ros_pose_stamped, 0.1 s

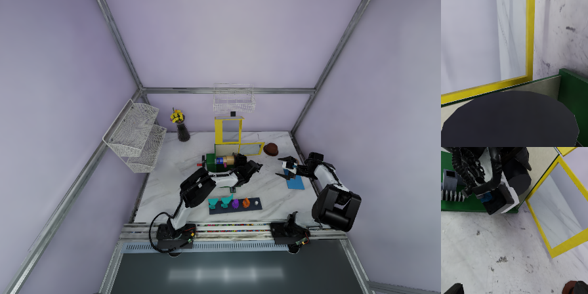R 294 -271 178, 46 79 -42, 85 -26 45, 79. L 383 -53 119, 91 2 -42, -42 0 -91, 72. Camera -126 80 892, 62 -2 -78, -2 -100 1
right_pose: {position: {x: 0.2944, y: -0.2715, z: 0.1784}, orientation: {x: -0.597, y: -0.593, z: -0.522, w: 0.141}}
right_gripper: {position: 0.0792}
left_pose: {position: {x: 0.3831, y: -0.0535, z: 0.1188}, orientation: {x: -0.599, y: 0.591, z: -0.377, w: 0.386}}
left_gripper: {position: 0.0724}

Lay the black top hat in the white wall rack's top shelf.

right_pose: {position: {x: 0.2945, y: -0.2715, z: 0.1785}, orientation: {x: -0.597, y: -0.593, z: -0.522, w: 0.141}}
right_gripper: {position: 0.0800}
left_pose: {position: {x: 0.3829, y: -0.0670, z: 0.1169}, orientation: {x: -0.604, y: 0.588, z: -0.373, w: 0.387}}
left_gripper: {position: 0.0631}
